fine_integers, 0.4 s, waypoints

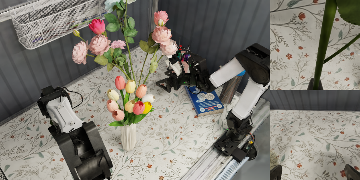R 387 -280 109, 88 30 -37, 27 -95 -14, 93. L 421 213 98, 10 -9 -99, -7 -99 8, 1. Camera -115 385 891, 50 -48 -72, -69 -72 0
38742,-27991,10918,-23921,-2133,-15805,9260,42124,21335,9836,30527,-962,1612,140

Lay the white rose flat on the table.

38748,-27989,10929,-23918,-2135,-15809,9260,42206,22894,3059,31565,-962,-775,0
